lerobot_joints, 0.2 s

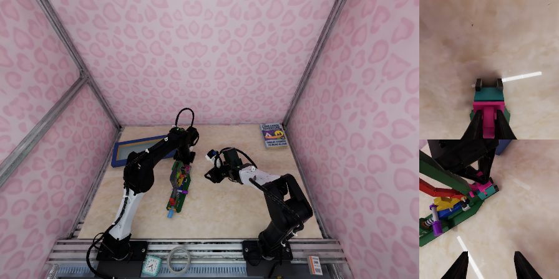R joints 24 94 50 -7 -30 -9, 328 -67 87, 29 68 -67, 74 -61 -29, 53. L joints -31 138 124 -77 0 -18, 398 64 56, -3 1 -100, -23 -97 -1, 18. Camera -114 -80 884, 64 1 -77, 0 -100 -2
{"right_j1.pos": 23.9, "right_j2.pos": 93.8, "right_j3.pos": 49.7, "right_j4.pos": -6.5, "right_j5.pos": -29.7, "right_j6.pos": -8.6, "right_grip.pos": 55, "left_j1.pos": -31.4, "left_j2.pos": 138.2, "left_j3.pos": 124.5, "left_j4.pos": -76.9, "left_j5.pos": 0.3, "left_j6.pos": -18.0, "left_grip.pos": 19}

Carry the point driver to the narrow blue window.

{"right_j1.pos": 23.9, "right_j2.pos": 93.8, "right_j3.pos": 49.7, "right_j4.pos": -6.5, "right_j5.pos": -29.7, "right_j6.pos": -8.6, "right_grip.pos": 56, "left_j1.pos": -31.3, "left_j2.pos": 138.8, "left_j3.pos": 129.5, "left_j4.pos": -81.6, "left_j5.pos": 0.3, "left_j6.pos": -18.0, "left_grip.pos": 18}
